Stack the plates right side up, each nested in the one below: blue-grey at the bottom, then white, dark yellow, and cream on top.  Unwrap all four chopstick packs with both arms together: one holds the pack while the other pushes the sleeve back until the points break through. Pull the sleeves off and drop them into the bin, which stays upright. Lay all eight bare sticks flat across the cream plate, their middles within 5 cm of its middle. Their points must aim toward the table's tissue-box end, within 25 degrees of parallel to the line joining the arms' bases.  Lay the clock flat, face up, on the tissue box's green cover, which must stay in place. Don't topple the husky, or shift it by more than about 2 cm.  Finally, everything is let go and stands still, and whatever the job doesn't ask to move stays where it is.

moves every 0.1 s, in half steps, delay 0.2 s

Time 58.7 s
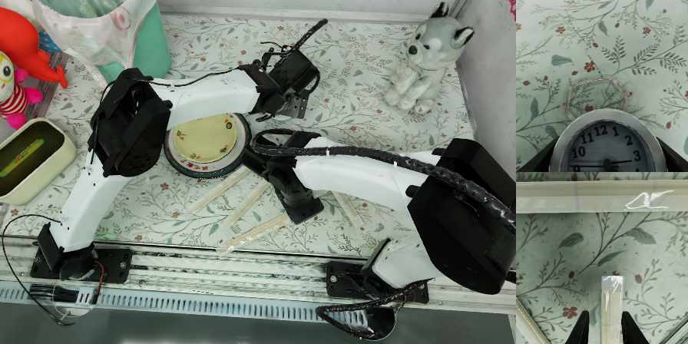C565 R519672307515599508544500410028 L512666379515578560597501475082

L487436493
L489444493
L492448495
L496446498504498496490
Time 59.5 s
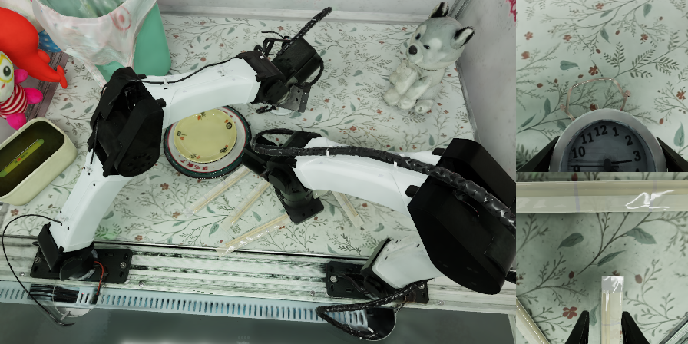C565 R519672307515599508544500410028 L511661379513580559597503475082

L500474502
hold
L498514500
L498518500
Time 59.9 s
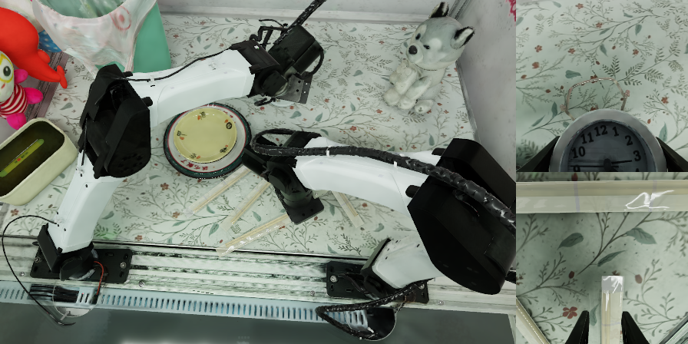C565 R519672307515599508544500410028 L511653379516577561597500475082

L498518500
L498516500
L498516500
L498516500
L498514500
L498512500
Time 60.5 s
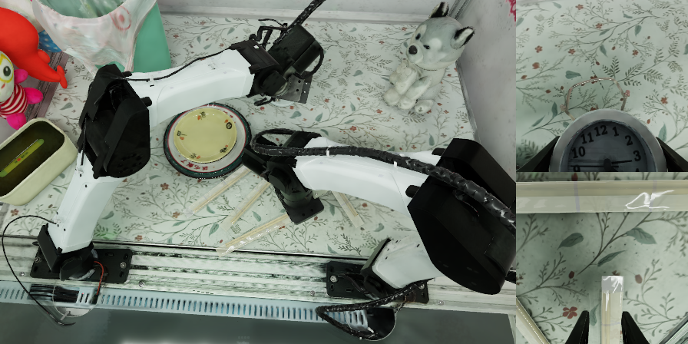C565 R519672307515599508544500410028 L511653379516577561597500475082

L500508500
L500508500
L500506500
L487498491
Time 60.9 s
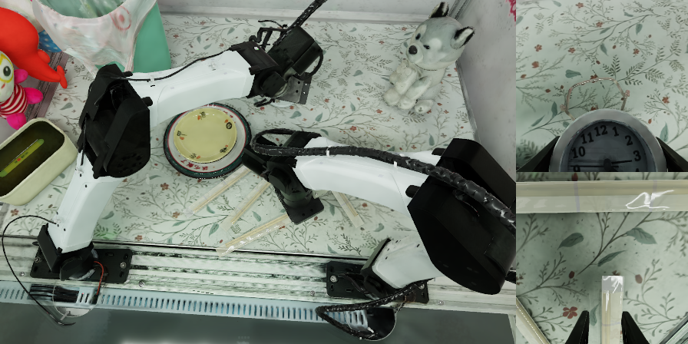C565 R519672307515599508544500410028 L511654379516577561597500475082

L477490482
L449470462500498502490
L432430449
L418396448509496489490
L414386452511496485490
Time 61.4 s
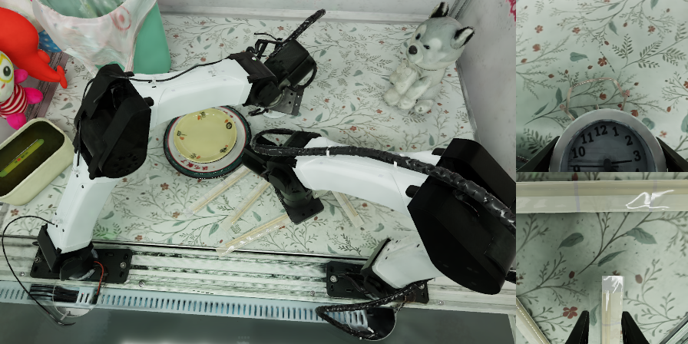C565 R519672307515599508544500410028 L503660373510582557597506475082

L401406457511494485490
L385434458507494491490
L377456459506494494490
L379460461504496496490
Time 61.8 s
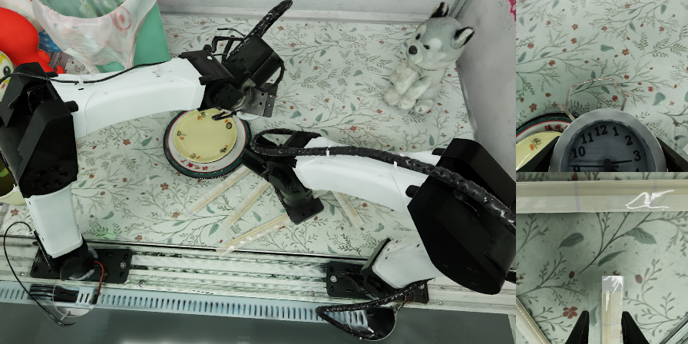C565 R519672307515599508544500410028 L485647364512579560597502478082

L389462464506498494490
L397464465504500494490
L399472465504502494490
L399478467502504494490
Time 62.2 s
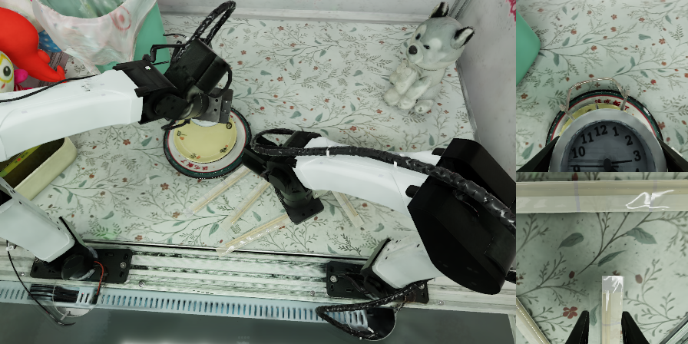C565 R519672307515599508544500410028 L464644358509578561598503483082

L391482466502504494490
L387484464502504496490
L381486463502504496490
L379490461500506498490
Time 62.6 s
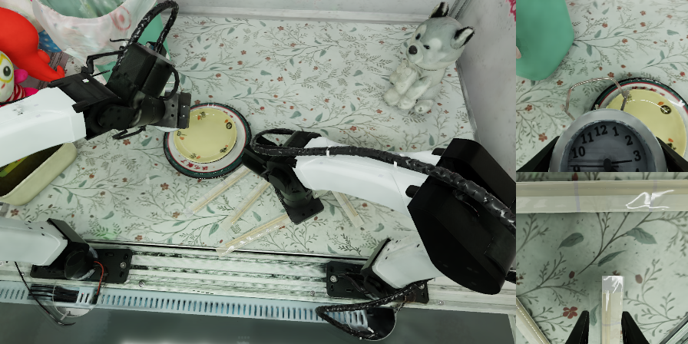C565 R519672307515599508544500410028 L443642354507578563599501487082

L381498459498508498490
L389504458496512500490
L397508459494514498490
L403508461494518498490
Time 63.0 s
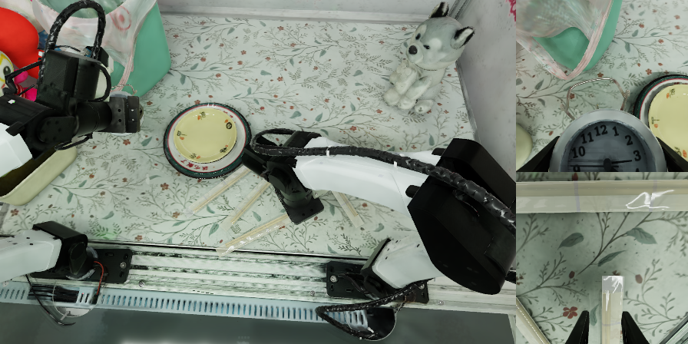C565 R519672307515599508544500410028 L419640349503576565600500495082

L401508461496520498490
L401508461498522498490
L403508463500524496490
L407508469502526496490
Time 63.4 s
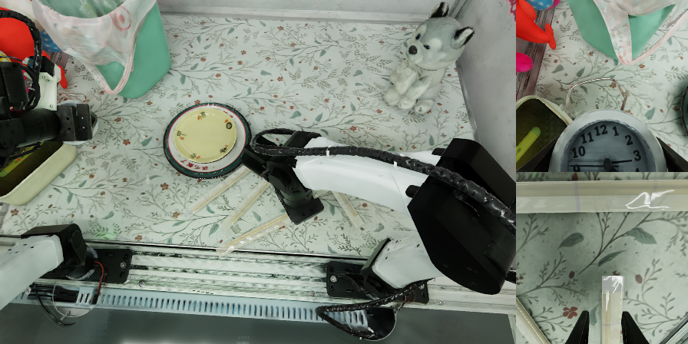C565 R519672307515599508544500410028 L394642344498578563600502502082

L416506478502528494490
L421494488508528495490
L432478501514528497490
L438474506516526501490
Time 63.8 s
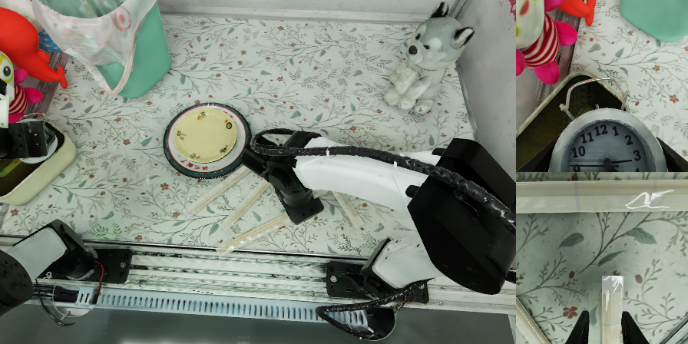C565 R519672307515599508544500410028 L373647337499582558600499504082

L463474511516524499490
L481476511514520499490
L501474514514518497490
L513474515512514495490
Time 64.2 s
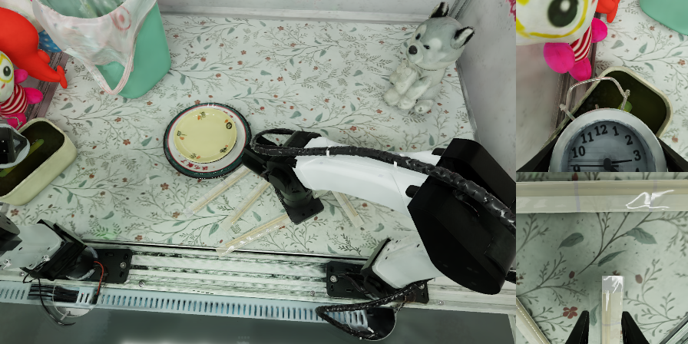C565 R519672307515599508544500410028 L361648335500581559600501499082

L517474515512512495490
L517474515512510493490
L517476515510508493490
L515476513510508493490
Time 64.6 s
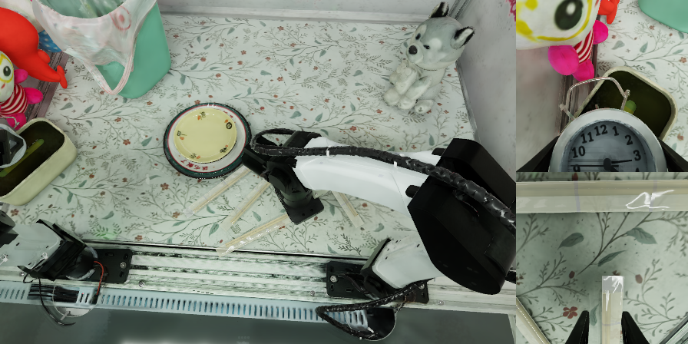C565 R519672307515599508544500410028 L361647336501580560600502496082

L513480511510506493490
L513486509508506495490
L510494505504504496490
L504496502
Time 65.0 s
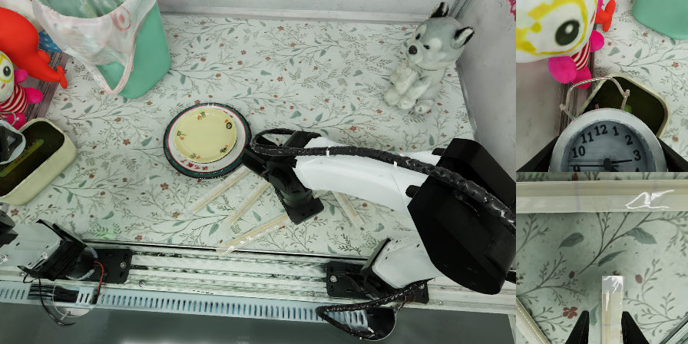C565 R519672307515599508544500410028 L362645337504578563600500493082

hold
hold
hold
hold
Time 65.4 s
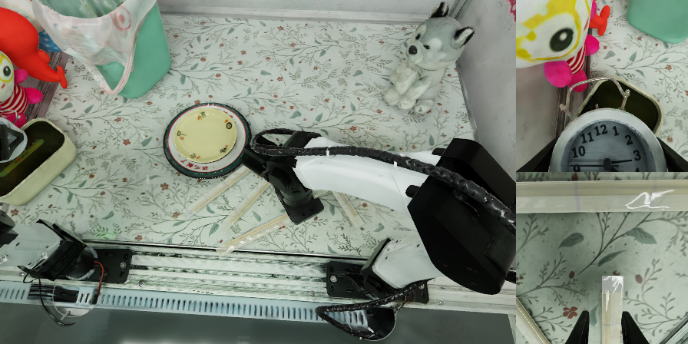C565 R519672307515599508544500410028 L363644337506577564600499492082

R500504500 L498510498
R500506498 L498518498
R500514498 L498538494
R502522496 L499558492
R504530494 L501566490
R507536489 L500558494
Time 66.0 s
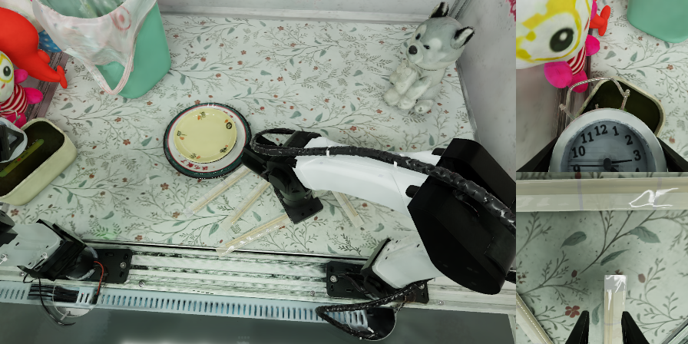C565 R518672308513599509544502410028 L363647337506577564600499492082

R509534489 L494538498
R507528491 L492528501
R506520494 L496520498
R505516492 L498518496
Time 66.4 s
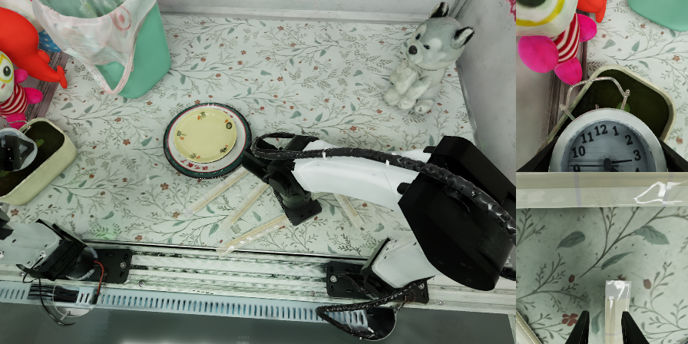C565 R519675308513599509544502410028 L363653337506577563600498492082

R507514489 L502516496
R509514489496500494500 L502516494
R511514489496500494500 L504516494
R509512489496500496500 L504516494
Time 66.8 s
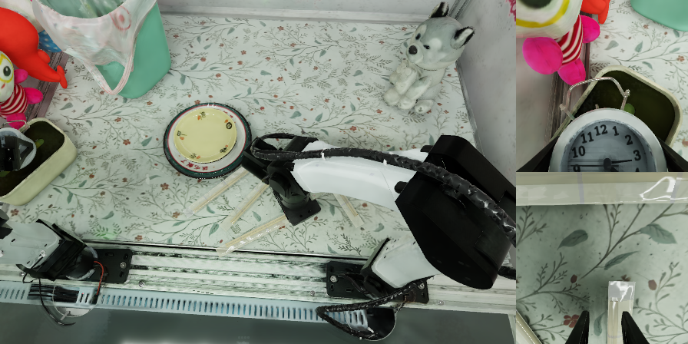C565 R518676308513599509544502410028 L362653337505577564600500492082

R506506494 L504514496498498498514
L502508498500498500510
L500504500500498500508
hold
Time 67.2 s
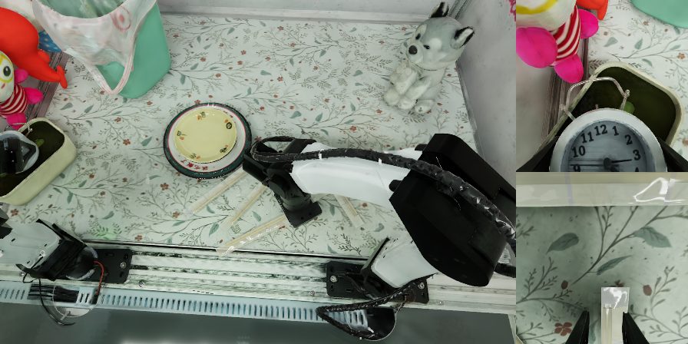C565 R519677307515599508544501410028 L363655336505577564600499492091

hold
hold
R502502498500500500471 L501492490
R500502498500500500471 L501484484
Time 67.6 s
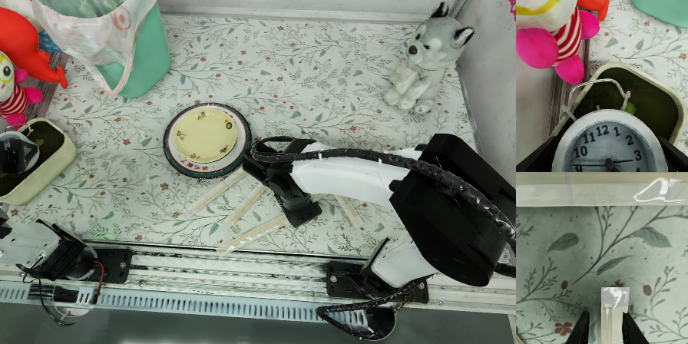C565 R519677307515599508544501410028 L362655336505577564600500492091

R500502500500500500487 L500466468
R500502500500500500488 L499446458
R500502500500500500488 L501426452
L506418449500508504500
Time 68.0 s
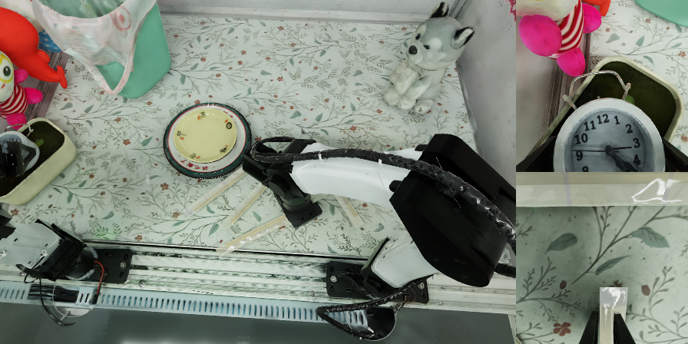C565 R519677307515599508545500410012 L362653332504577563600498496091

R500494500 L541430455496516506500
R500486500 L573442461493524509500
R502464504 L612460472489532515500
R505442510498500500490 L631470480487536521500
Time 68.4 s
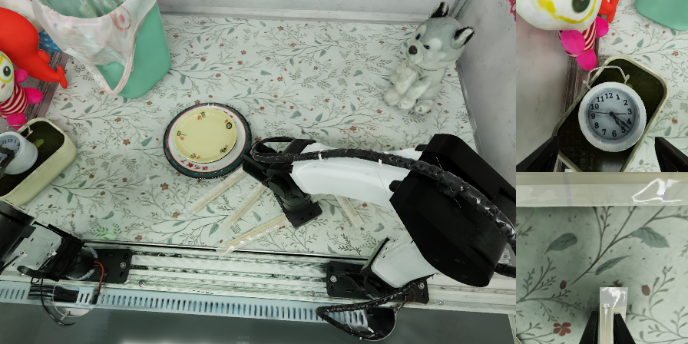C565 R519677307515599508545500410012 L363642326502577564600503494091

R514430533494496502490 L643484484488536525500
R522426557490490505490 L645500477488530525500
R538438575484484505490 L636506474492520523500
R544448579480476505490 L627506477498512524500
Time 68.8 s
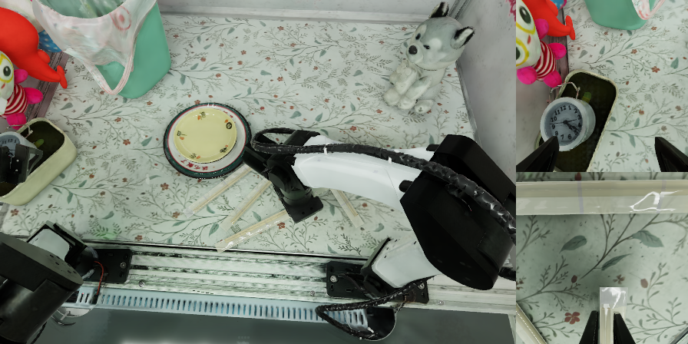C565 R520671312514599507543500410012 L387636326506577563593519468091

R544456583478470508490 L609504480506502522500
R544458583479466510490 L589504487511490519500
R543456589481464513490 L574494501525478514493
R543454593483462517490 L571484517539470509493
